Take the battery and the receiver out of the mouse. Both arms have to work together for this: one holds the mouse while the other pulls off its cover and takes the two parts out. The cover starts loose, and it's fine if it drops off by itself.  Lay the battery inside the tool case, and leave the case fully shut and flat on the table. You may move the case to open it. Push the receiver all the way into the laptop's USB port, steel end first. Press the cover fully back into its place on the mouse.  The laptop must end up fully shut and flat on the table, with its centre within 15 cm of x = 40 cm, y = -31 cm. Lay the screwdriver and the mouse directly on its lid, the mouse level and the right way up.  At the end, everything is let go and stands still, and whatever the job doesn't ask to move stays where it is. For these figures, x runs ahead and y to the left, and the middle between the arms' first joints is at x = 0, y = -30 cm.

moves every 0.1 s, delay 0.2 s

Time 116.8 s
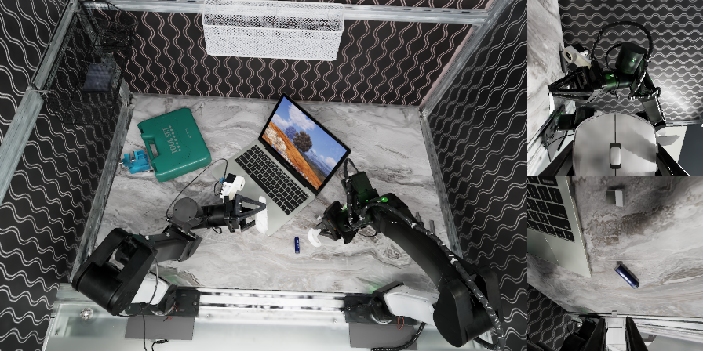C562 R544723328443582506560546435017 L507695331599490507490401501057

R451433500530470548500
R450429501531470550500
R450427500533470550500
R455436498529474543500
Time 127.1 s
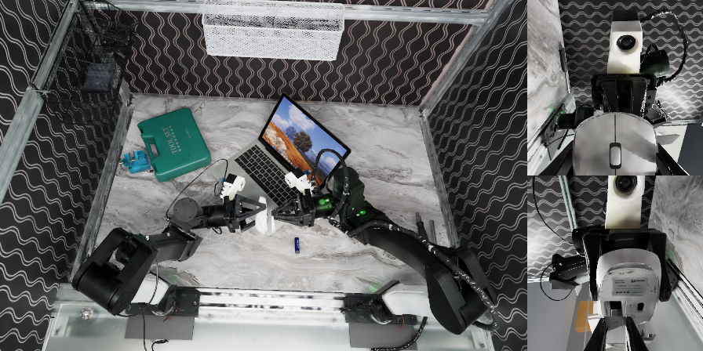C562 R511692327402510485510599498018 L507695330599490506490401501057

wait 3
R499501500
R498501500
R497501499
R496501499
R496502500
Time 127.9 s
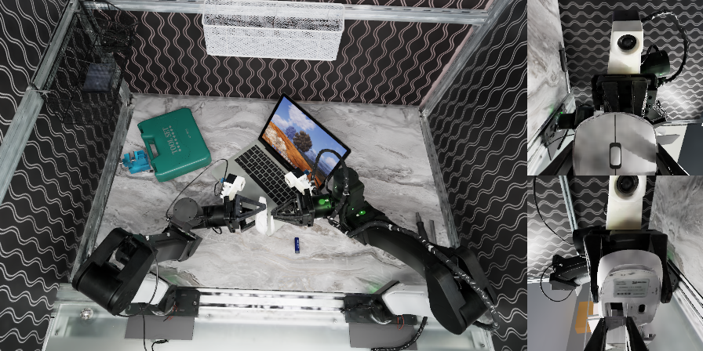C562 R510692327402510485510599498018 L507695330599490506490401501057

R496502501
R496502501
R496502501
R496501501
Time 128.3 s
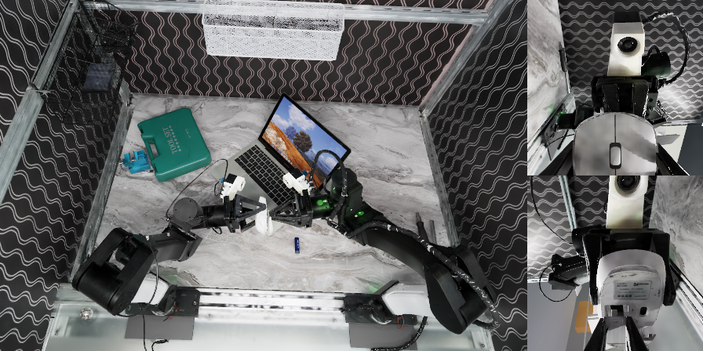C562 R509692327402510485510599499018 L507695330599490506490401500057

R495502500
R496502500
R496502499
R496501499
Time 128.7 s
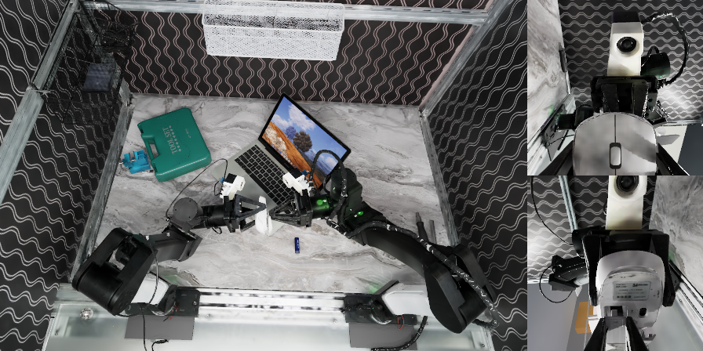C562 R509692327402510485510599498018 L507695331599490506490401500057

R496501499
R497501498
R497500498
R499500498
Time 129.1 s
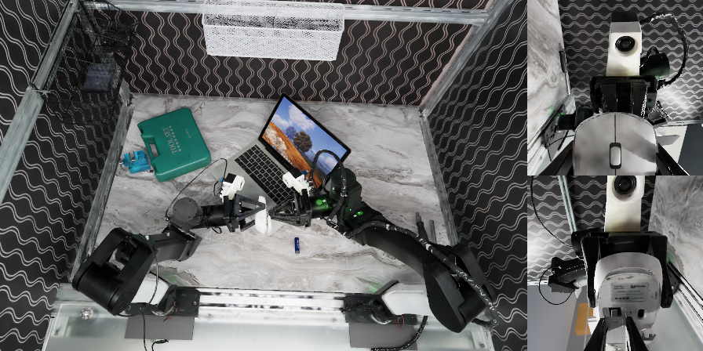C562 R508693327401510486510599498017 L507695331599490506490401500057

hold
hold
hold
hold
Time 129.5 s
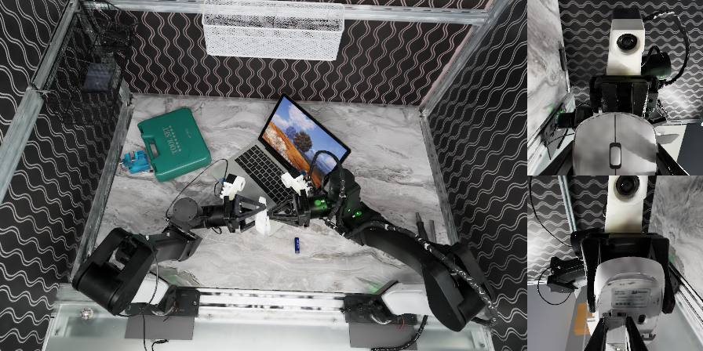C562 R508693327401510486510599499017 L507695330599490506490401501057

hold
R499500498499501499500
R498500498499502499500
R497500498499504499500
R497500498499505500500
R497500498500507500500
R496500497500507500500
R495500496500507500500
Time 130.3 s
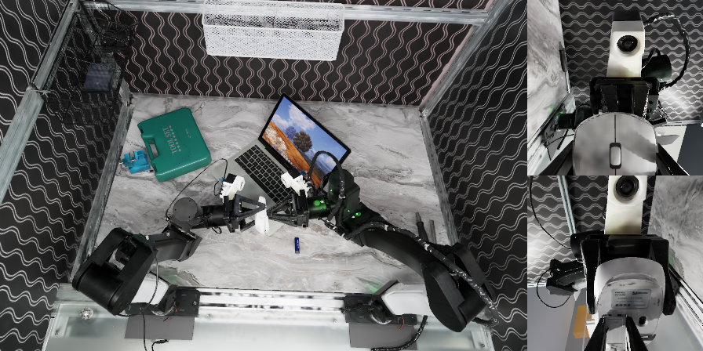C562 R507693328401510489510599499017 L506695331599490506490401501057

R494501496500506500500
R493501495500505500500 L502500498
R493501494499504500500 L502500498
R492501494499503500500 L502500498
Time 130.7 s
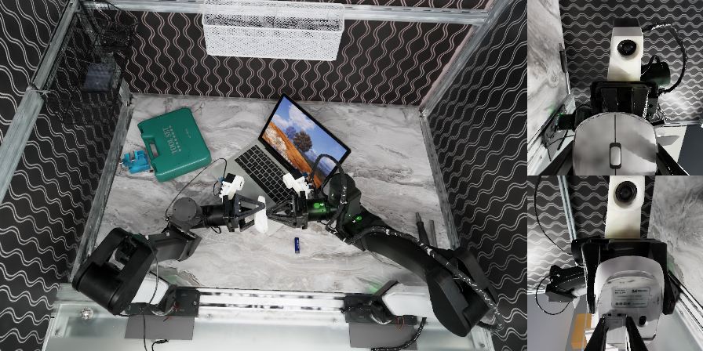C562 R507693328401511495511599499017 L506696331599490507490401501057

R493500494 L503499498
R493500494 L503499498
R494500494 L504499498
R494500494 L504499498
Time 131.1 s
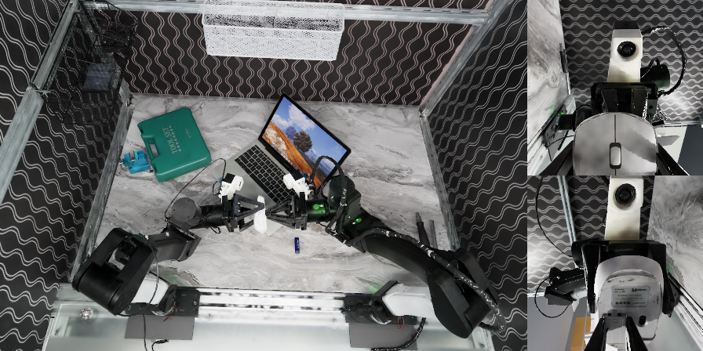C562 R507693328401511497511599499017 L506696331599490507490401501057

R494500493 L504499498
R494500494 L504499498
R494500493 L504499498
R494500493 L504499498
R494500494499501500514 L504499498
R494500494499501500509 L504499498
R494500493500500501505 L504500498
R494498493 L504501497
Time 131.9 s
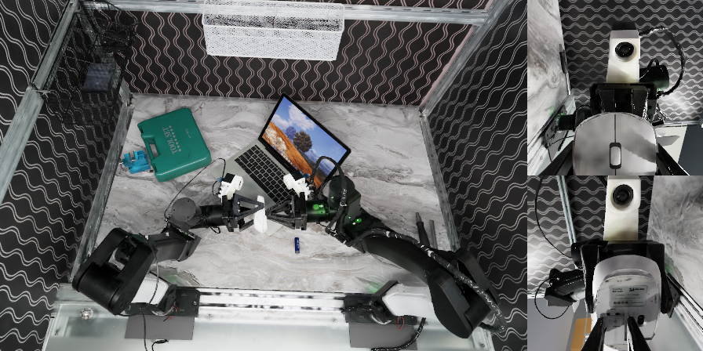C562 R507693328401511498511599498024 L506695331599489508489401500057

R494498493 L505501497
R494498493 L505501497
R494498493 L505501497
R494498493 L505501497
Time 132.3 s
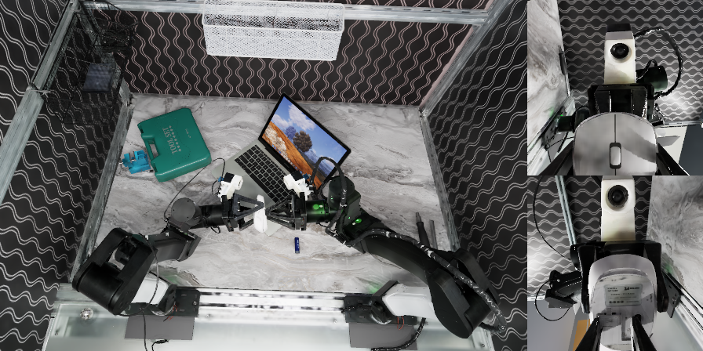C562 R507693328401511498511599497026 L506695331599489508489401500057

R494498493 L505501497
R497498494 L505501497
R500498495502499501500 L505501497
R503497495502498501500 L505501497
R506497496502497501500 L505501497
R509497496502497501500 L505501497
R511496498503497500500 L504501497
R509496499503498501500 L502501498
R507495499504499501500 L501500500
R506494499505500502495
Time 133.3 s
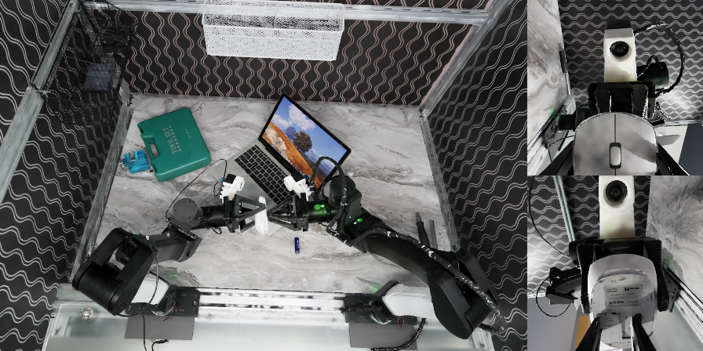C562 R508694327401512494512599495026 L507696330599490507490401500057

R505494500505501502495
R505494499505501502490 L500498500
R505495498504501501490 L500498500
R506496499504501501491 L500498500
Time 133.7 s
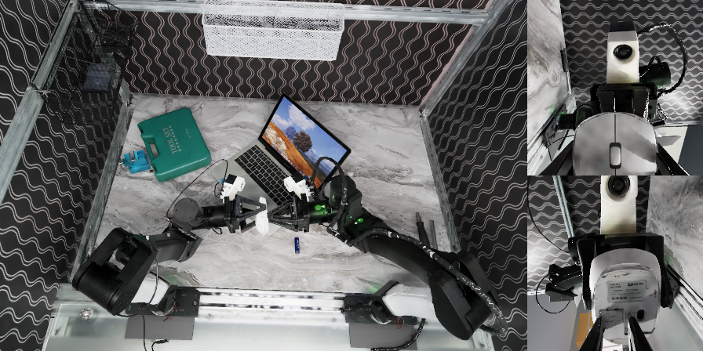C562 R508694326401512493512599495021 L507696330599490507490400501057

R506497500504502501492 L499497500
R503499501503502501495 L499497499
R500499501504502501500 L500499498
R497500501504502501500 L500499498
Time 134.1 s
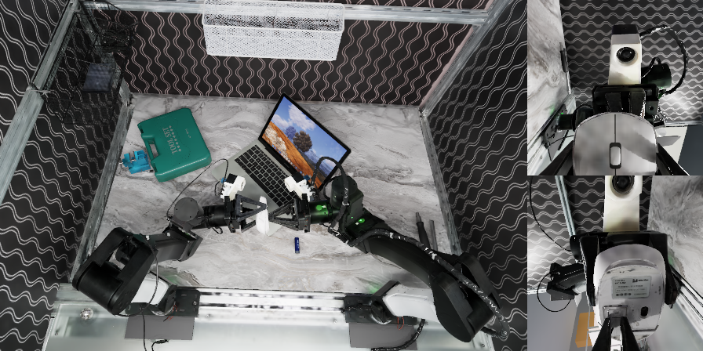C562 R508693326401511493512599496008 L507696331599490507490400501057

R494500501504502501500 L500499498
R492500501504502501500
R490501502503502501500
R490501502503502501500
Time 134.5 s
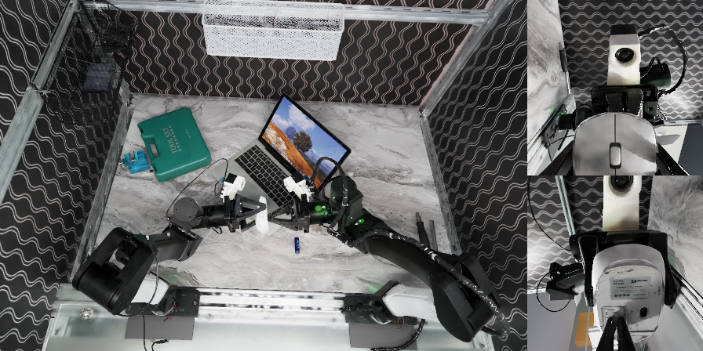C562 R508693325401511493512599496005 L507695331599490506490401500057

R490501501503502500500
R492500500 L502500499
R492500499 L502500498
R493500499 L503500498
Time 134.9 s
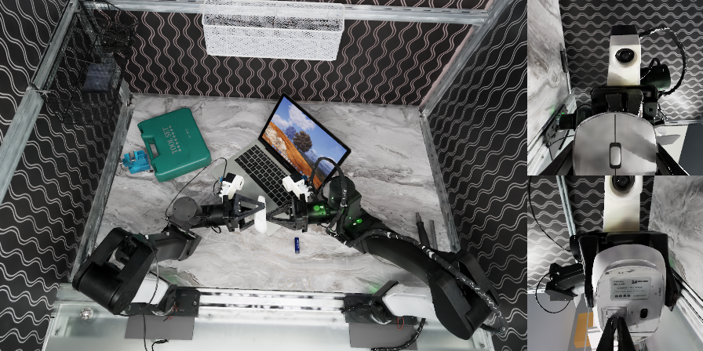C562 R507693326401511493511599497005 L506696331599490506490400500057

R493500499 L503500498
R493500499 L503500498
R493500499 L503500498
R493500499 L503499498
R493500499 L503500498
R493500500 L503500498
R493500499 L503500498
R499500500 L503500498
R504499501 L503499498
R512498502502501500509 L503500498
R520498503502501500509 L503500498
R525497504503501500511 L502500499
R528495504504501501506
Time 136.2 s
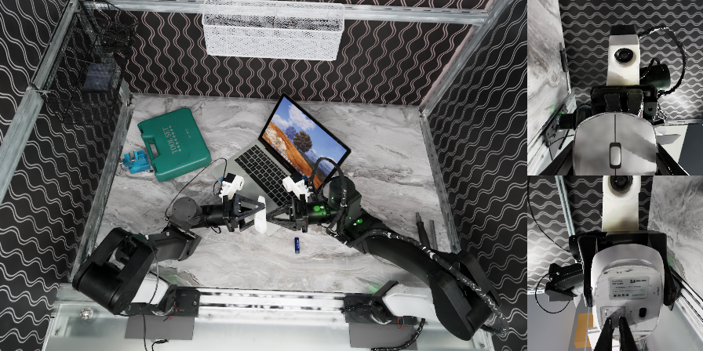C562 R507693325401511493512599496010 L506695331599490506490401500057

R524497502504501501506
R520499500503500501500
R513501500
R509501500503501500500
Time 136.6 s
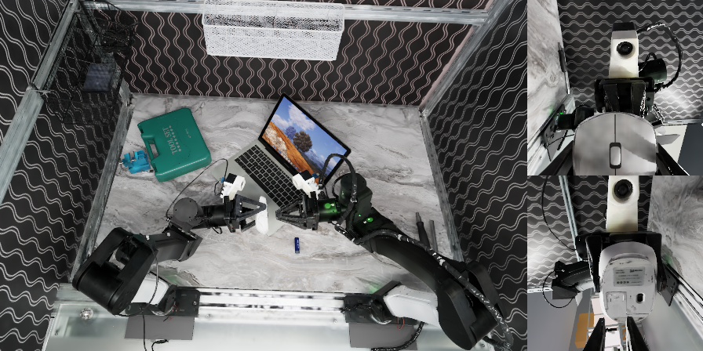C562 R514691327401511493511599496019 L507695330599489506489401500057

R507500500504501500500
R507500501504502501500
R506498502504502501500
R506498502504502501500
